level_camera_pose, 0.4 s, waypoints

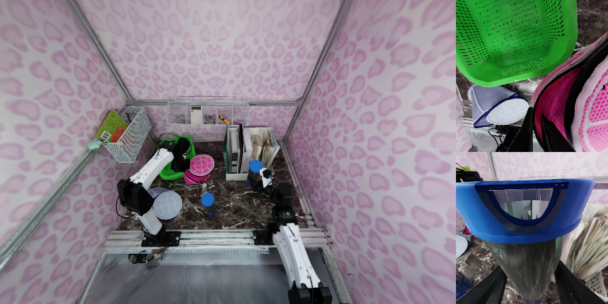R 138 643 367, -54 11 83, 84 1 54, 62. L -277 713 442, -8 99 11, 99 7 11, 12. Camera 885, -1 77 64, 100 1 0
R535661342446511583584501554062 L431678360492599511599507511012

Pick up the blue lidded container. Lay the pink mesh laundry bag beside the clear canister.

R535661342446512583584501554021 L445693360500599513589506456000
